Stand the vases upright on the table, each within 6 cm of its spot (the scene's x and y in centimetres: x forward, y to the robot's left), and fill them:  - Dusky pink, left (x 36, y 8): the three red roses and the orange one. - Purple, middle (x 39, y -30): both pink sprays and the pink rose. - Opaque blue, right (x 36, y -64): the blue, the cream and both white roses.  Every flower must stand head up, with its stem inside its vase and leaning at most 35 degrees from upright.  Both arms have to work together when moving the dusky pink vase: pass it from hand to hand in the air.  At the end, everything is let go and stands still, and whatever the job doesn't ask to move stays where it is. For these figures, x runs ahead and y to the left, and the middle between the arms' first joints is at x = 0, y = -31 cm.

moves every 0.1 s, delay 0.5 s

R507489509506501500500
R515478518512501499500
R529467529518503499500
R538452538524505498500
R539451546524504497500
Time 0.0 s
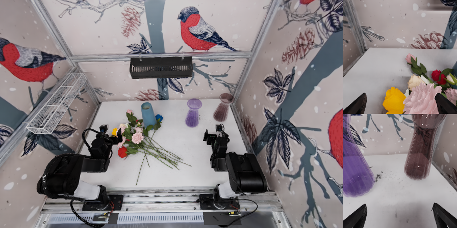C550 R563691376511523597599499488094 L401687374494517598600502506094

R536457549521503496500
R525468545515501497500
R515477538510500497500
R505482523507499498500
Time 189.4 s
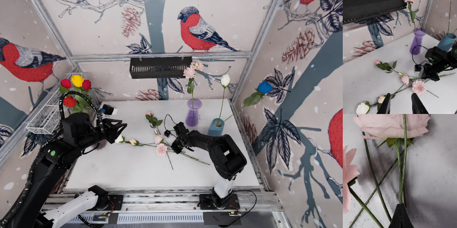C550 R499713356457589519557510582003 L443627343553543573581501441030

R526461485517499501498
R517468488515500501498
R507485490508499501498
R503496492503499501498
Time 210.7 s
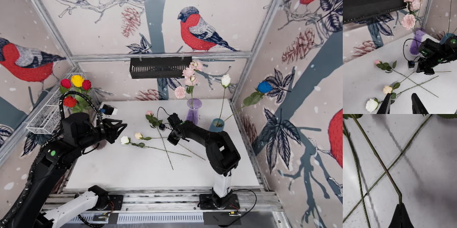C550 R495703367469592526550492586003 L443627343553543573581501441030

R549432513523528507498
R550433511523528507498
R552433511523529507498
R553433510523529507498
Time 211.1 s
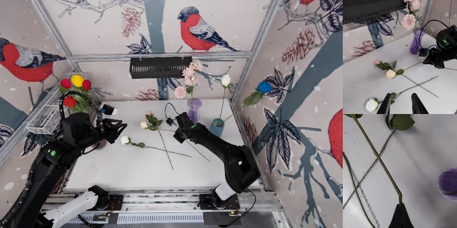C550 R506686368472582549565479573003 L443627343553543573581501441030

R553430509524529508498
R553424508526528508498
R552416507529528509498
R552410505532528510498
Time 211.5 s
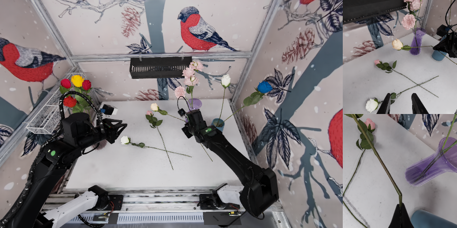C550 R520664369482566573582470548003 L443627343553543573581501441030

R553408503533528511498
R554407501534528511498
R554405499535528511498
R553404497537527511498
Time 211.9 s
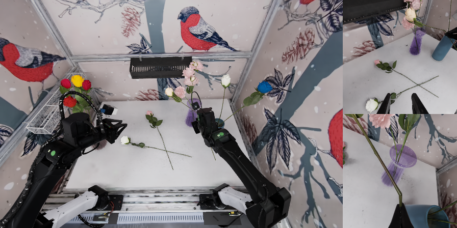C550 R535648369500551586592467520003 L443627343553543573581501441030

R553406496539527512498
R553408494540527512498
R549422499539525512498
R545435504536523512498
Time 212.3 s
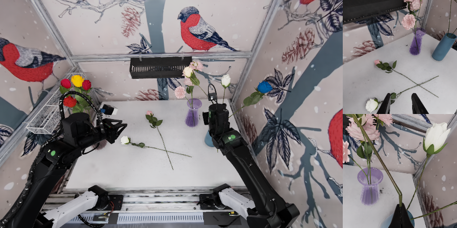C550 R550627369520529594595472488003 L443627343553543573581501441030

R535461510528518509498
R527477513521513507498
R516482507516508505498
R510486503512505504498
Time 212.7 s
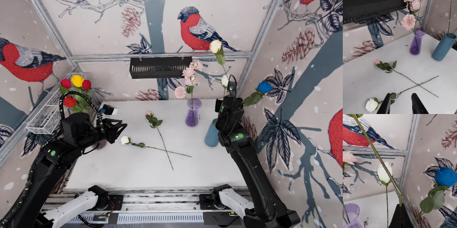C550 R566605368543503590590487458003 L443627343553543573581501441030

R505488501509503503498
R504491502507502502498
R503493503506501502498
R503493503506501502498
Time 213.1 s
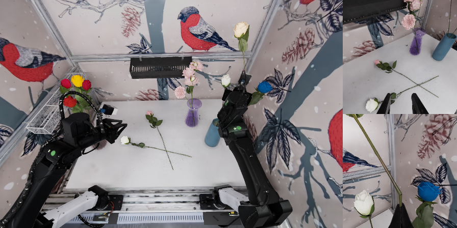C550 R576597372558490581581502442003 L443627343553543573581501441030

R503494503505501502498
R502495501504501501498
R501496500
R501496499
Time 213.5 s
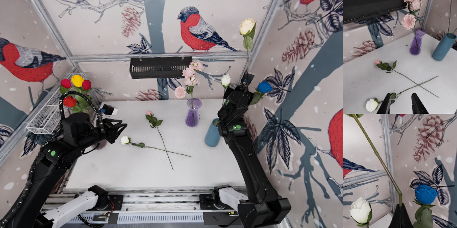C550 R577595372560487579580506440002 L443627343553543573581501441030

hold
hold
hold
hold
